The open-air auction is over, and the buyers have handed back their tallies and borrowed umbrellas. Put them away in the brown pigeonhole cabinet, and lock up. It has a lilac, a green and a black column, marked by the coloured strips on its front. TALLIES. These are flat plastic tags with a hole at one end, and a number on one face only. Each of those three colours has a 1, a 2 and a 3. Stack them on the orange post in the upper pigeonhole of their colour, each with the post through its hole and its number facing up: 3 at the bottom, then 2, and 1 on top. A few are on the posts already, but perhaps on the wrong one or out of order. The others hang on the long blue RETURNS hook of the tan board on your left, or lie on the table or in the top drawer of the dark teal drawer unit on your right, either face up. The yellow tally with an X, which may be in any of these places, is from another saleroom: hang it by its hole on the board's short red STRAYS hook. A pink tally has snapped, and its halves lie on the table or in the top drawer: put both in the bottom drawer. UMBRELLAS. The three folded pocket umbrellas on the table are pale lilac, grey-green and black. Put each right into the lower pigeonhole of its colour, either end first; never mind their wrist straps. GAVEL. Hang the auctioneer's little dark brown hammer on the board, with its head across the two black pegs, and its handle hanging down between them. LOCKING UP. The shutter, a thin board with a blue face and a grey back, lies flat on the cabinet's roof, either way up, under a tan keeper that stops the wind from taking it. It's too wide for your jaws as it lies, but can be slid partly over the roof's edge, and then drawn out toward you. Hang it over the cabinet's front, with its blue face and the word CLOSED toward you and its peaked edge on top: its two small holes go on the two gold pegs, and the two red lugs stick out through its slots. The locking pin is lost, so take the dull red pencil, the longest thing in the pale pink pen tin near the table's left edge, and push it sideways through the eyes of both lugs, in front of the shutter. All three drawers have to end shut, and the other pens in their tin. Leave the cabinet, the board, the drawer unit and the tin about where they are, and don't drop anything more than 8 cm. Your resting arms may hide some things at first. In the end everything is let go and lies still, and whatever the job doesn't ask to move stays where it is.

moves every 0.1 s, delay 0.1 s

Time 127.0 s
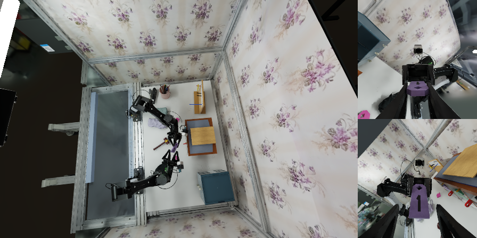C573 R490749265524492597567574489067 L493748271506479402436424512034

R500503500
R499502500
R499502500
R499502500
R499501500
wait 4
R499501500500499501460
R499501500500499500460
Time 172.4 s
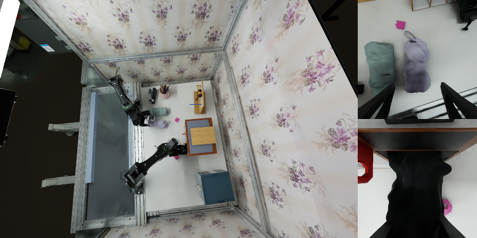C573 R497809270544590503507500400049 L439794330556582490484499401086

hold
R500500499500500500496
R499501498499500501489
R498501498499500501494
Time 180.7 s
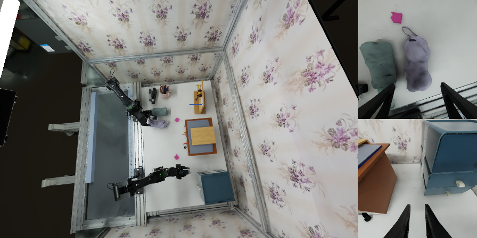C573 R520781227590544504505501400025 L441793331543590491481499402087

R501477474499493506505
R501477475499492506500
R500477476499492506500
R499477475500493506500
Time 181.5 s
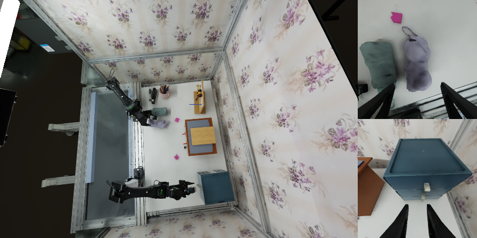C573 R526766204588548506507499400033 L441793331543590491481499402087

R497492490501494506500
R496498495501494507500
R500503501501495506500
R503505505501496505500
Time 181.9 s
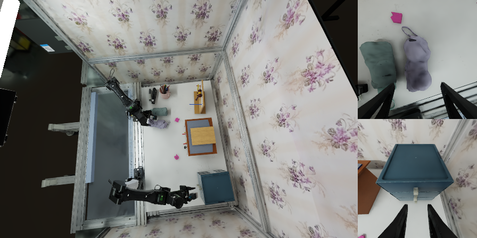C573 R527761198587550507509499400035 L441793331543590491481499402087

R505507506502496504500
R505505506502497503500
R505502505501497502500
R506499505
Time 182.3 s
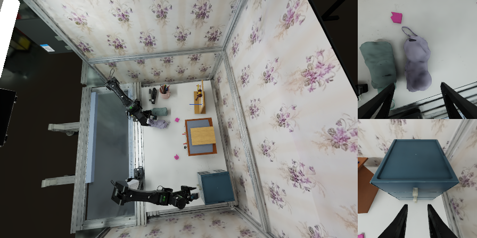C573 R529765198584553509511500401035 L441793331543590491481499402087

R507498505
R505497505
R503496505
R501494505
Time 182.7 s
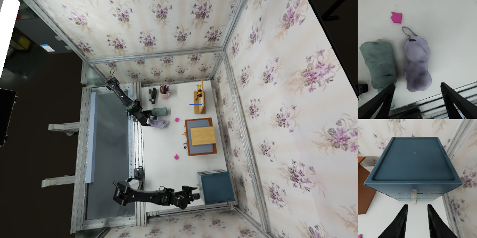C573 R531766198584554509511500401035 L441793331543590491481499402087

R501493505
R501493505
R501493505
R500495504
R499498504
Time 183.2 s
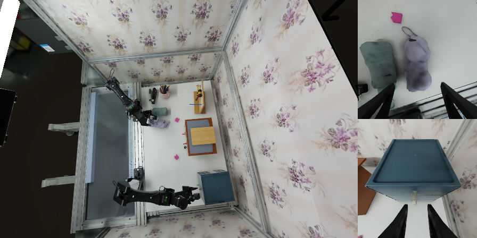C573 R531764198585553510512500401035 L441793331543590491481499402087

R498500503
R498500502
R498500502
hold
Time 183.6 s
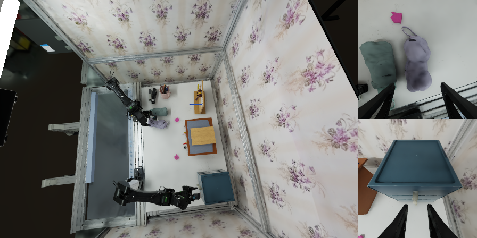C573 R531765198584553511512500401035 L441793331543590491481499402087

hold
hold
hold
hold
R500498500
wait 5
L504512499
L507523499
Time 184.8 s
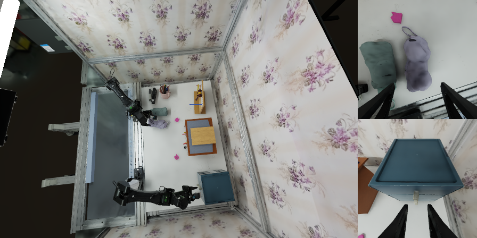C573 R531765199584553511513500401035 L441794331543590491481500402087

L507521498
L509517494498502498500
L511512489496503496500
L510513490495503496500
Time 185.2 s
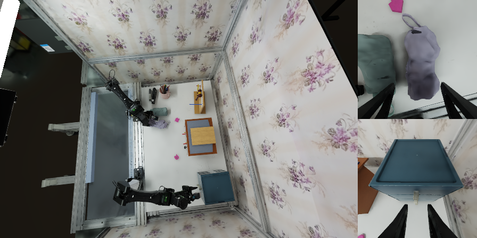C573 R531764199584553511513500401035 L442803333541591495482503402087

L508510490496503497500
L508507490496502497500
L507506489496502498500
L506507491496502498500
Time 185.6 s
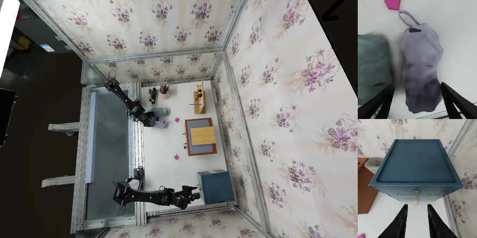C573 R531764199584553511513500401035 L443806333542591495482503402087

L505507492497502498500
L504506492496502498500
L504506492497502499500
L504505493497502499500
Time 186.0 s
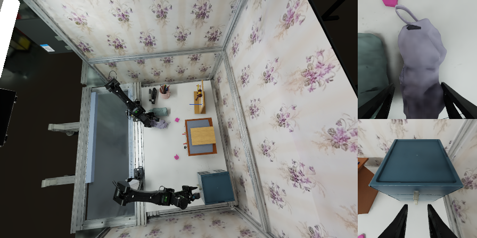C573 R531764199584553511513500401035 L443810332542591494482503402087

L504502493497502499500
L503500493497502499500
L503498492497502499500
L502499493497502499500
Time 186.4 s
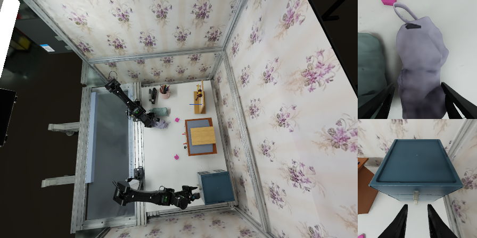C573 R531764199584553511513500401035 L444811332542590494482502402087

L501499493497502499500
L501499494497502500500
L501499495
L501499496
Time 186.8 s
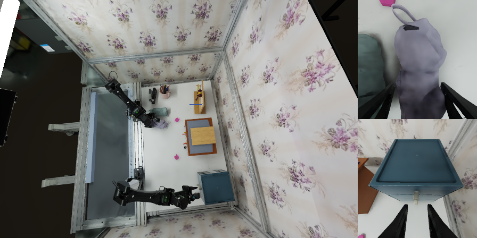C573 R531764199584553511513500401035 L444811331543590493481501402087

L501499497
hold
hold
hold
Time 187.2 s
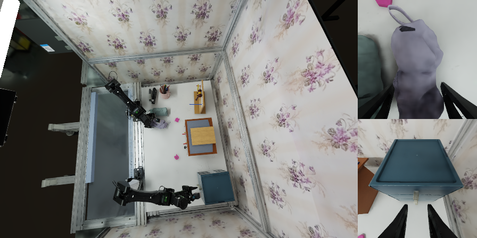C573 R531764199584553511513500401035 L444811330542590491480500402087

L500499500500500500460
L500499500500500500460
L500499500500500499463
L500499501501500499480
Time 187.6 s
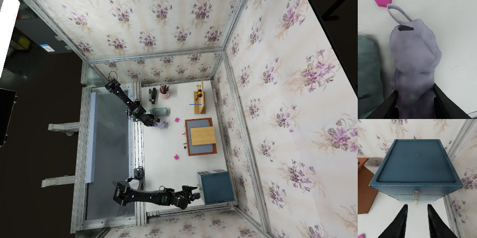C573 R531764199584553511513500401035 L444811330542590491480499402048

L500499501501500499483
L501499502501499499483
L501499502501499499483
L503481500
L506464497501497499490
L518466487500494499490
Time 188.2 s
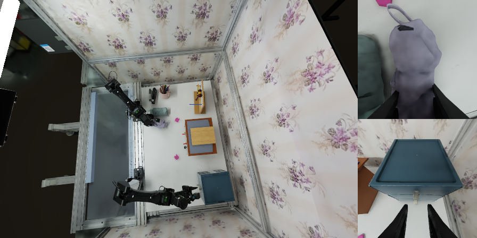C573 R531764199584553511513500401035 L444809331541591492480500402048

L530476477499491498490
L533492474499489499490
L536499471499488498490
L540494467496487495490
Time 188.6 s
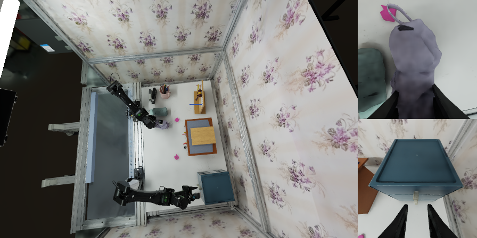C573 R531764199584553511513500401035 L450805326538592498486504401048

L545489463495487492490
L546489463494486492490
L541492468495487493490
L535494473496488494490
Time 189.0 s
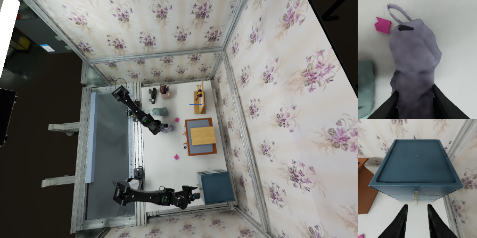C573 R531764199584553511513500401035 L462805315539592502499503400048

L529495478497490495490
L522494484498492495490
L519497490498495495490
L517499494499496496490
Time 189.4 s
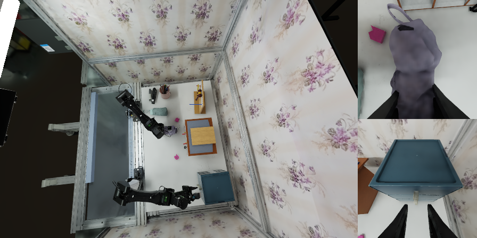C573 R531764199584553511513500401035 L468805311540592503505502400048

L518501495499497496490
L518501494499498496490
L520499495498498495490
L520498495498498495490
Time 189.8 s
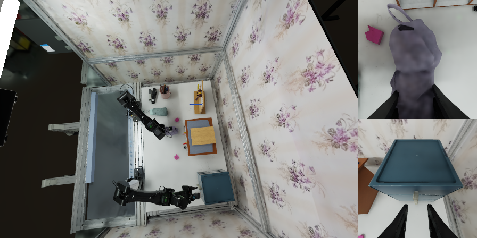C573 R531764199584553511513500401035 L470808310540592505507502400048

L520498494498498495490
L518498493498499496490
L515496494498500496490
L513495494499500496490
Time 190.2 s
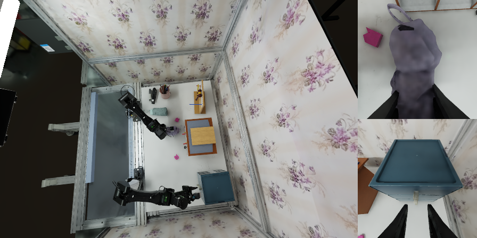C573 R531764199584553511513500401035 L472809310540591505508502400048

L512494494499500496490
L511495494499500496490
L510495495499500496490
L509496496499500497490
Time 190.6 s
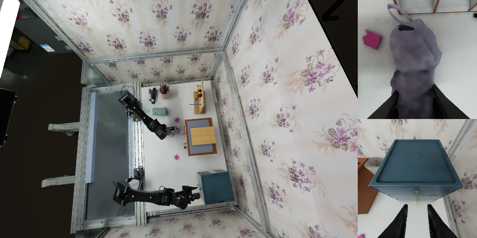C573 R531764199584553511513500401035 L473809310541591504508501400048

L506497498
L504498499
L502499501
hold
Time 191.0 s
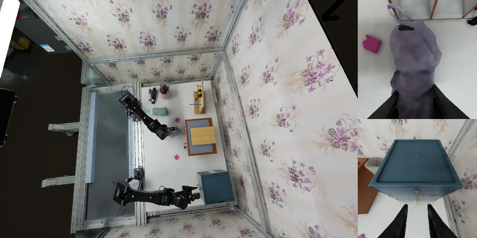C573 R531764199584553511513500401035 L475808309543590503508500400048

hold
hold
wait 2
L506501501
L512502503
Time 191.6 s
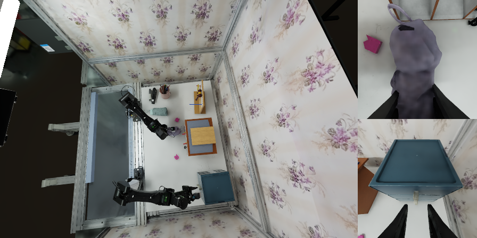C573 R531764199584553511513500401035 L475808309543590504508500400048

L520502504
L523501504
L525500501
L522500499
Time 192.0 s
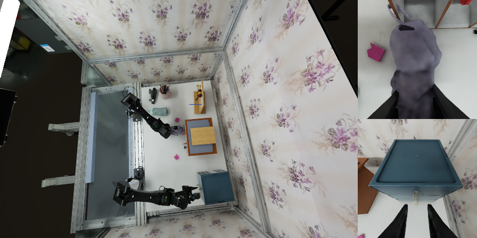C573 R531764199584553511513500401035 L483808312544590506510502401048

L519500496
L513501495498502501490
L510502495498502501490
L507503495498502502490
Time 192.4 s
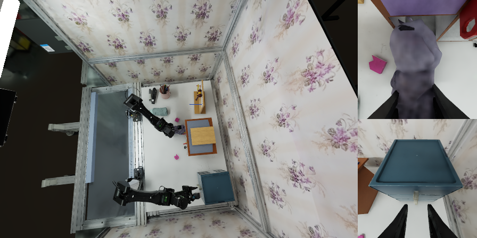C573 R531764199584553511513500401035 L489808312544589507510502401048

L507503496498502502490
L507502496497502502490
L507502496497502502490
L506502496497502501490
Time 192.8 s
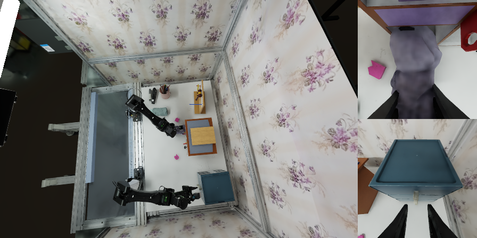C573 R531764199584553511513500401035 L492808313544589507510503401048

L503503495498501501490
L500502495498501501490
L500501494497501501490
L499500494497501501490
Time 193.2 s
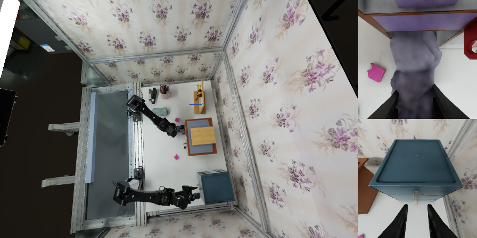C573 R531764199584553511513500401035 L493809313544590507510503401048

L499500494497501501490
L499501494497501501490
L499501495
L499501496
L500500497
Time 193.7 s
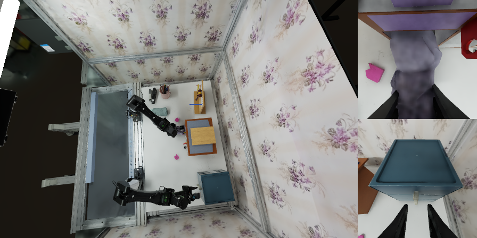C573 R531764199584553511513500401035 L493809312543590505509501400048

hold
hold
L500500500500500500514
hold
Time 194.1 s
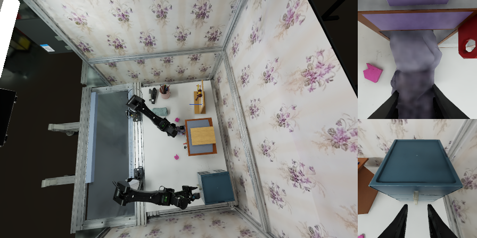C573 R531764199584553511513500401035 L493809311543590504509500400049

hold
L498502502501500501491
L496503503501500502490
L496503503501500502494
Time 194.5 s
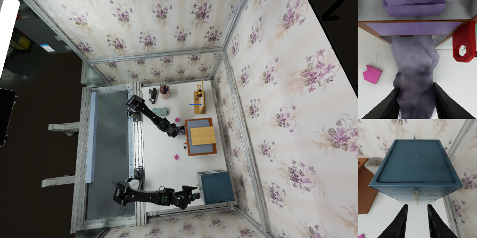C573 R531764199584553511513500401035 L494808311544590503509499400054

L496503502
L496503502
L496503502
L496503502501500502519
L497503502501500501519
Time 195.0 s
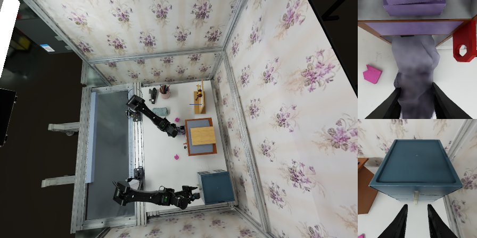C573 R531764199584553511513500401035 L494808311544590503509499400056

L497503502501500501511
L498502501
L498502501
L498502501
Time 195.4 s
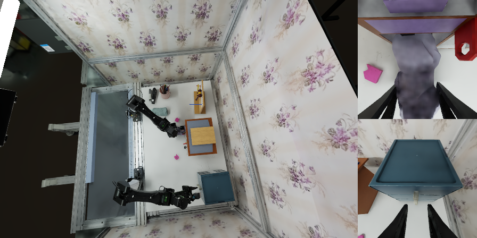C573 R531764199584553511513500401035 L494808311544590504509500400070

L491499501501500492500
L484497500502500484500
L479491499502500476500
L486477494500499468500
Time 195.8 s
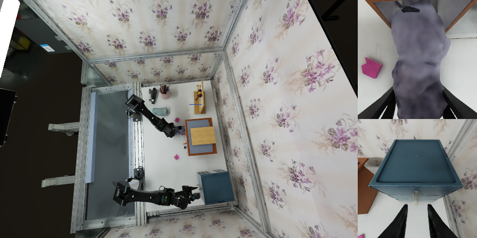C573 R531764199584553511513500401035 L487813313546589507507504400070

L495468492498497463500
L498467492497496462500
L496467493496495462500
L494468494496495462500
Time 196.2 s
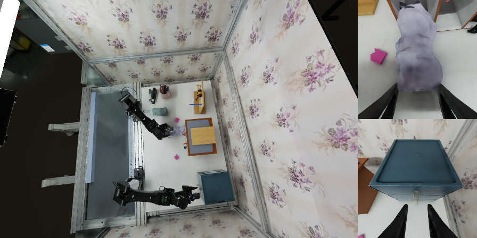C573 R531764199584553511513500401035 L478811312567574508504507400070

L493466495495495462500
L492465495494495462500
L500471496493495470483
L506481498493495479483
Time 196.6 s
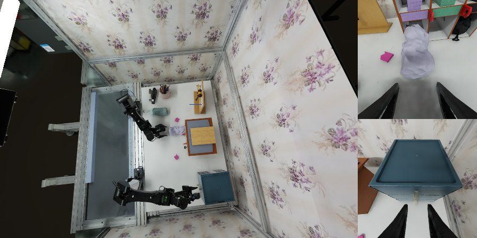C573 R531764199584553511513500401035 L472808310586551507504507400067

L511490499494495487473
L509496500496496491481
L509500501497497494473
L510502502498498495482
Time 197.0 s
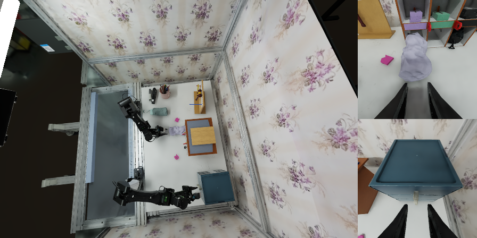C573 R531764199584553511513500401035 L474808309591541507506503400032

L521501504498498496489
L531499504498499496500
L541496502497500497500
L548492496496501496500
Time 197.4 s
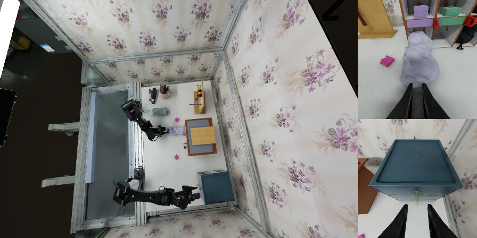C573 R531764199584553511513500401035 L480811313591541511510504401017

L538490493496502496500
L537491491497504496500
L539492492497504497500
L534492492497503497500
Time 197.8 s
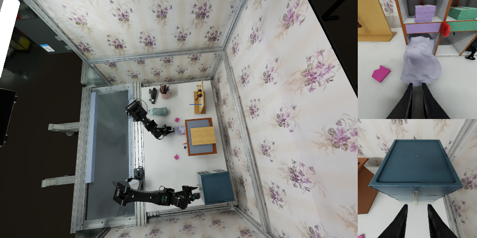C573 R531764199584553511513500401035 L492812313591541511511503401017

L536491495497503497500
L533492494498503497500
L532494495498503497500
L530494496498503497500
